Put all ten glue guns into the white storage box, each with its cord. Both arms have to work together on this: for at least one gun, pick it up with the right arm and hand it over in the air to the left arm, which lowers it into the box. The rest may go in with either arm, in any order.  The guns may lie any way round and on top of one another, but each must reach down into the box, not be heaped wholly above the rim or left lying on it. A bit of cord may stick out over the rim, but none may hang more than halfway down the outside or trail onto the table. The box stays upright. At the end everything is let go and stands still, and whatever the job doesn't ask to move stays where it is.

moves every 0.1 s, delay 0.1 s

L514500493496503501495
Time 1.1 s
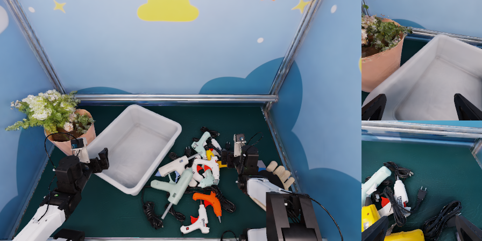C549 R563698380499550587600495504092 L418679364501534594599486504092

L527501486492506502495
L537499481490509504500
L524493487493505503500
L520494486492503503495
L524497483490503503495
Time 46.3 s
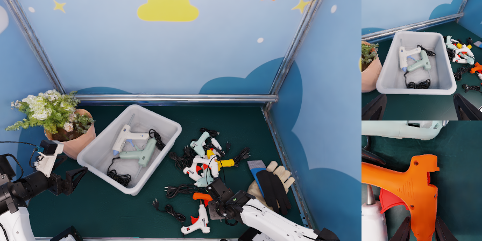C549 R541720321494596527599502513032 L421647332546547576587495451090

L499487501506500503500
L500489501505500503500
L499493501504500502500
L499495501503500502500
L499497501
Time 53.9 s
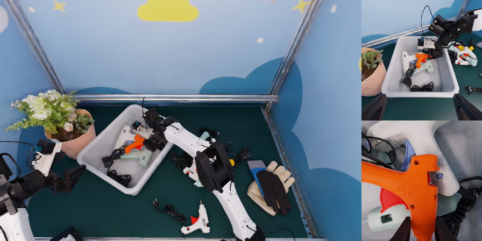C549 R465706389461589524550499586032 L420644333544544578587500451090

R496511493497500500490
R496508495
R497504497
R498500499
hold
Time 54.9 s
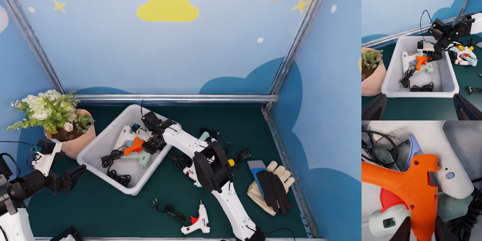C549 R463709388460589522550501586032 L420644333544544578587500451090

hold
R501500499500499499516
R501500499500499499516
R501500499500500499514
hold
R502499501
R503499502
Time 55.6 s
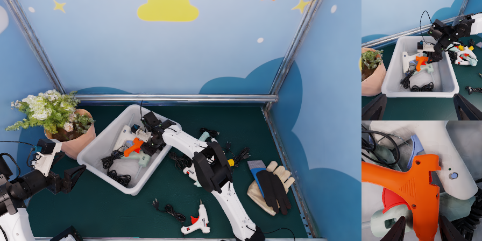C549 R463710387460589522550501587047 L420644333544544578587500451090

R503477501
R504455500
R509436495499505499500
R515430488498511499500
R530442471494516496500
R540445460494519495500
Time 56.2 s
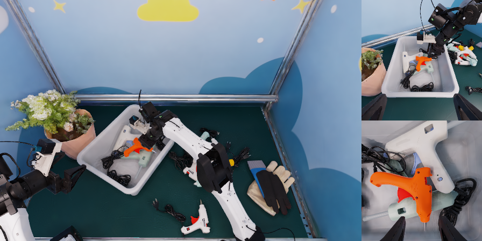C549 R465694385463590521556503583047 L420644333544544578587500451090

R541451457496518497500
R540459461498517498500
R536471466499516498500
R535482469499516498500
R534487469499516498500
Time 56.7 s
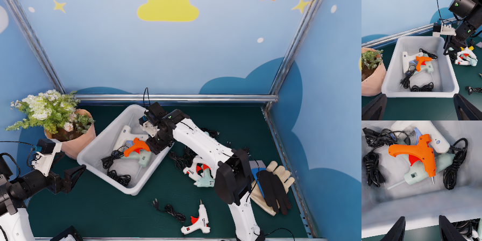C549 R478683368470593520570507571047 L420644333544544578587500451090

R534486470500516499500
R532483472502516500500
R531483472503515500500
R531484472503515500500
R531487472502515500500
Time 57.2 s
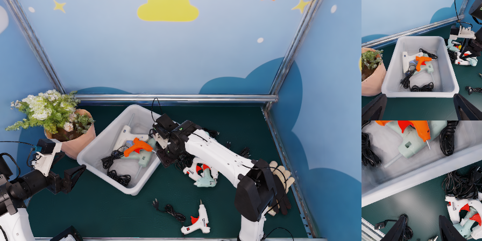C549 R491682354477595520581507558047 L420644333544544578587500451090

R533489472502516499500
R534491472501516499500
R534495471501515498500
R535499470500515498500
R535502470500515498500
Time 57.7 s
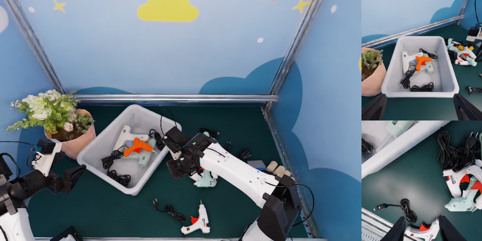C549 R502682341482596521589507545047 L420644333544544578587500451090

R535506470500516497500
R535509471500516497500
R534511472500516497500
R533515475500516497500
R531517476501516497500
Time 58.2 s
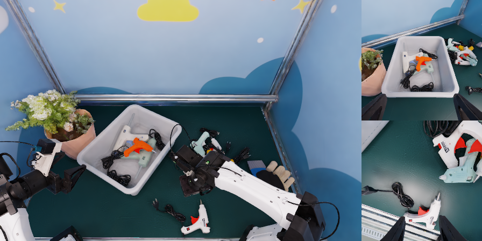C549 R514688327488598519595506529047 L420644333544544578587500451090

R528517479501515498500
R520511487502512499500
R516508493503511499500
R513507495504509499500
R513508494503508499500
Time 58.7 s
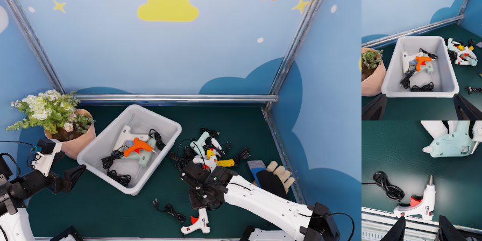C549 R521695320493598516598505517047 L420644333544544578587500451090

R513506495504507499500
R511504498504507500500
R510503499504506499500
R509502500504505499500
R508502500504504499500
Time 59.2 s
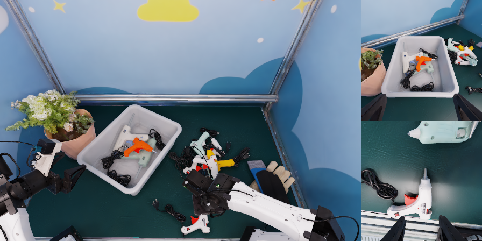C549 R524700316494599516599504511047 L420644333544544578587500451090

R509502500504504499500
R509501500504504499500
R508499501504503499500
R506498503504502499500
R505497504504502499500
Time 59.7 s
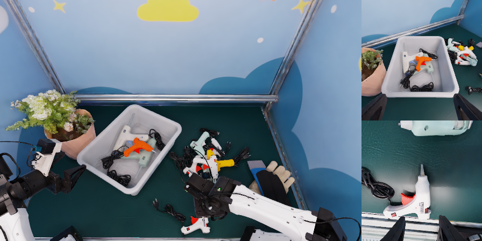C549 R526701315495599515600504508047 L420644333544544578587500451090

R505497504504501499500
R506497504504501498500
R506497504504501498500
R505497503503501498500
R504498502
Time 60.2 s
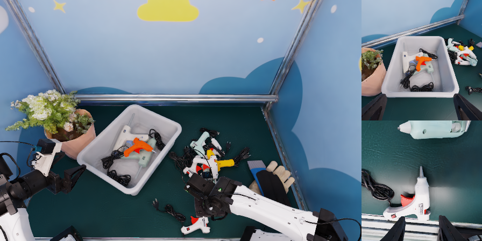C549 R526701315495598518600504507047 L420644333544544578587500451090

R503499501
hold
hold
hold
hold
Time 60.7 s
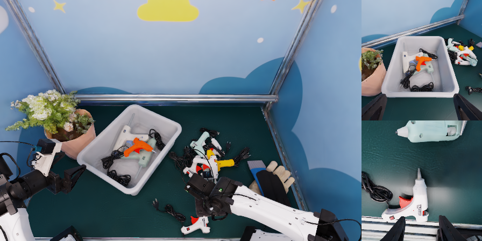C549 R527701316496598519600503506047 L420644333544544578587500451090

hold
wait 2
R499514501500499501500
R500527501500498501500
R500528501
R496526504500497502500
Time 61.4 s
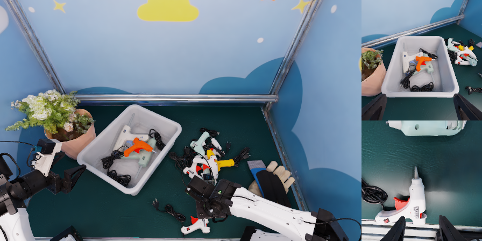C549 R529707314499598517600500507047 L420644333544544578587500451090

R491523508501497503500
R492523508500497502500
R493522506500498502500
R492517506500498503500
R493516505500498503500
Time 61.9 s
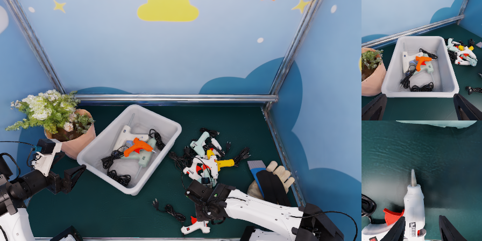C549 R528715316498598518600500509047 L420644333544544578587500451090

R494513504500498503500
R494512503499498502500
R494513503
R496515502
R496514502
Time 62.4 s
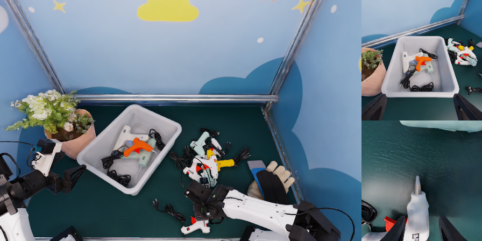C549 R526718318497598519599501510047 L420644333544544578587500451090

R496509502
R496505502
R497505501
R498504500
R498504499
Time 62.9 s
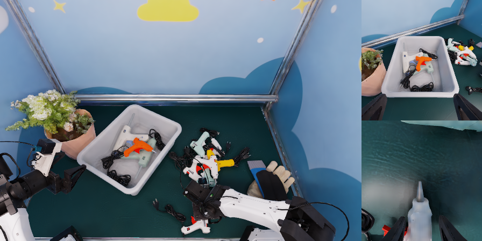C549 R526719318497598519599501511047 L420644333544544578587500451090

R498504499
R498504499
R499503499
R500503499
R500502499499499501460
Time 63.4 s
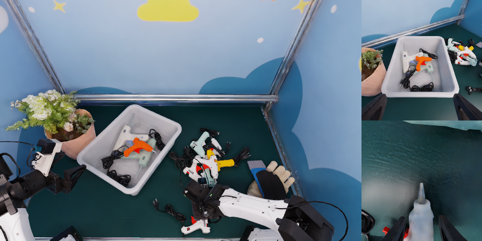C549 R526720318496598518599502511047 L420644333544544578587500451090

R500501499499499500460
R500500499500500500468
R501500499500500500468
R501500499500500500468
hold
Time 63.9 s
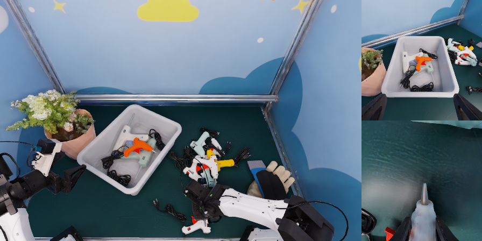C549 R525720318495598518599503511033 L420644333544544578587500451090

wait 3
R501478499
R500455500
R497433502500503502490
R494422505501506504490
R497424503500509504490
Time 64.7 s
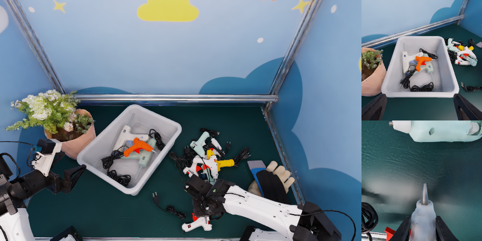C549 R524707319493598519599505511033 L420644333544544578587500451090

R502429500498512503490
R503430499499514505490
R501429500501515508490
R499430501504515513490
R499432502507514516490
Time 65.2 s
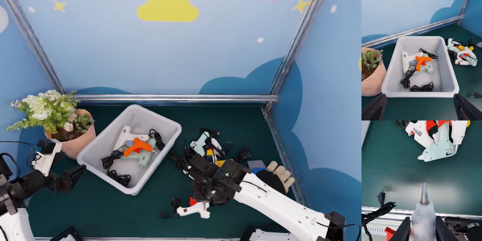C549 R522676322486596524599515497033 L420644333544544578587500451090

R494432506508514518490
R489430511508515519490
R476437524506515517490
R466446533503515514490
R462466537500514510490
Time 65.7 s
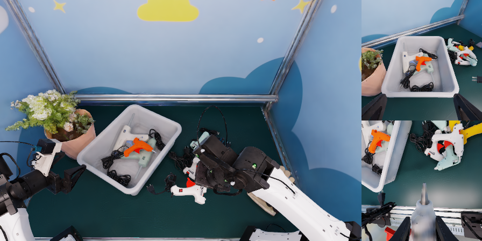C549 R517651327472589536592535485033 L420644333544544578587500451090

R463480536499512509490
R466488533499511508490
R476484523502508509490
R473483525503508509490
R470487529502508509490
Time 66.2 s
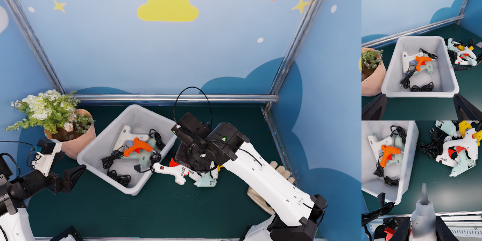C549 R505651338475591534589535473033 L420644333544544578587500451090

R463489536501509509490
R471492528501508508490
R471492528502508508490
R470490529502508508490
R464489536502509509490
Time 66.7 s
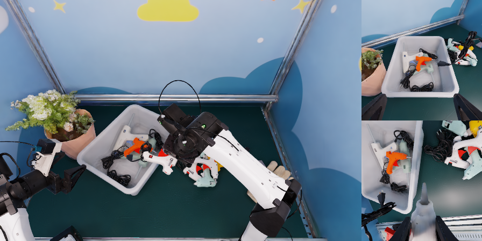C549 R495652348475591534586537464033 L420644333544544578587500451090

R473493528502508507490
R476500526501508507490
R475500527501509507490
R468499535503510509490
R474498529503508508490
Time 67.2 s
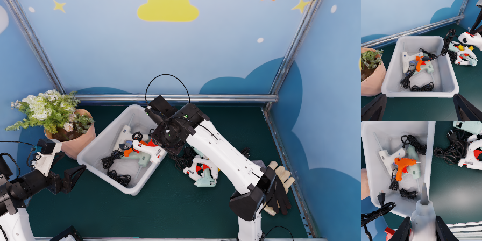C549 R486654357475591534582539457033 L420644333544544578587500451090

R478505528502508507490
R477506530502509508490
R472508536503510509490
R476505530504508508490
R478510528503508508490
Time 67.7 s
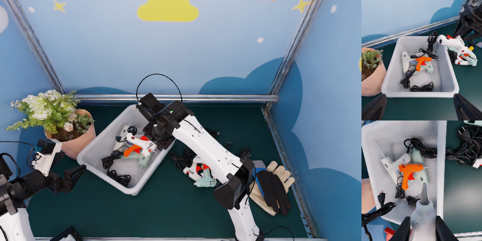C549 R478662366476591534577539449033 L420644333544544578587500451090

R479511529504508508490
R477516534504510509490
R480513529504508508490
R480517529503508507490
R479519529503509507490
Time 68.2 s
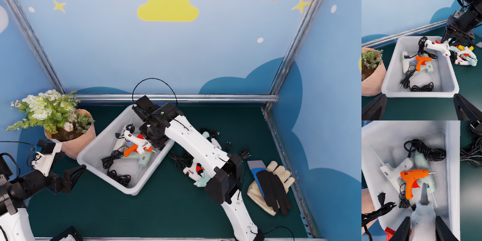C549 R473672373476591535571541442033 L420644333544544578587500451090

R476524532503510508490
R480516528504508507490
R476512517504506506490
R472510507504505505490
R467514502503505504490
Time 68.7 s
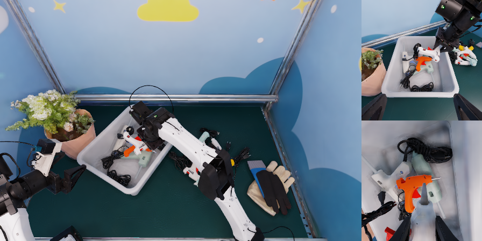C549 R468684379478592533566539435033 L420644333544544578587500451090

R462518494503504503490
R460520488503503502490
R463519485504503502490
R473509494505503503490
R475510495505504503490
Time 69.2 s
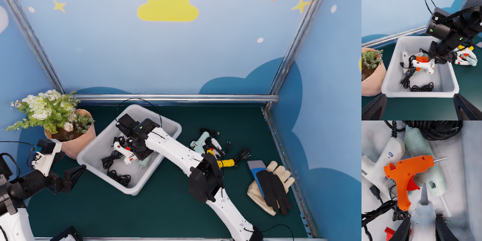C549 R456694370479593531566537435033 L420644333544544578587500451090

R474516494504504501490
R473522492503504500490
R474520492503503500490
R483524495502503499490
R492524500502503499490
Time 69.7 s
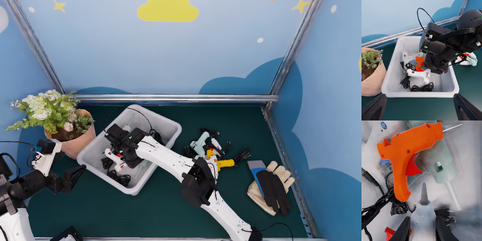C549 R448698366477592532565539435033 L420644333544544578587500451090

R497526503502503498490
R500526503502503497490
R505521504501504496490
R507518506501505496490
R504514507502505498490
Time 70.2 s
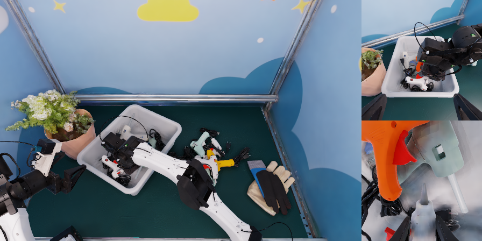C549 R445706363477592531566538435033 L420644333544544578587500451090

R502514507503504498490
R500514508503504499490
R498510508503504500490
R498508509504503500490
R498507508504503500490
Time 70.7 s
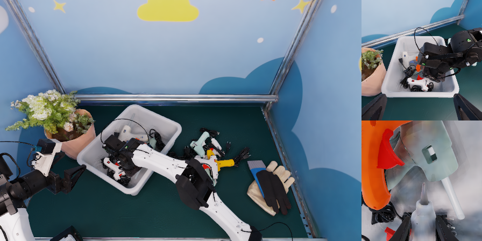C549 R446709363479593530566536434033 L420644333544544578587500451090

R499506508503503499490
R500505507503503499490
R500504507503503499490
R500505507503503499490
R500505507503503499490
R499504507503503499490
R500503506502502499490
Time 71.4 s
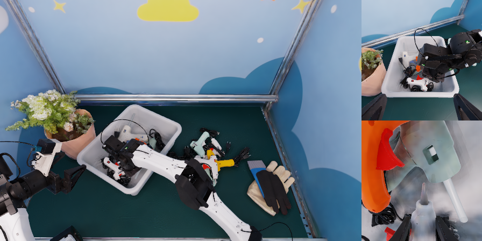C549 R445710363479592531565538434033 L420644333544544578587500451090

R501503504
R503501502
R503500501
R503500500
R502499500
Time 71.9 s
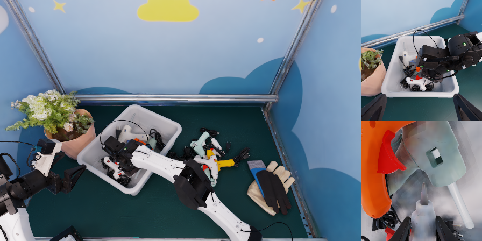C549 R445711365480592534564538434033 L420644333544544578587500451090

R502499499
R502499499
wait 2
R501499500500500500516
R501499500500500500516
R501499500500500500514
R498499498
R496499496
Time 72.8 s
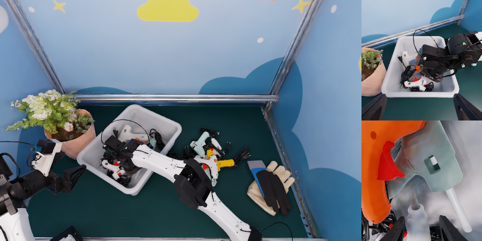C549 R446711366481592534564538433048 L420644333544544578587500451090

R496499496
R498478487500498501500
R501458479500497501500
R509437481500493501500
R515416483501488501500
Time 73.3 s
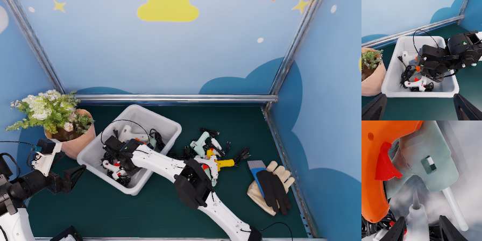C549 R448709363484593533566535433048 L420644333544544578587500451090

R512426489502489502500
R521430492501487501500
R533440491499486497500
R543453492497485495500
R547457493497486495500
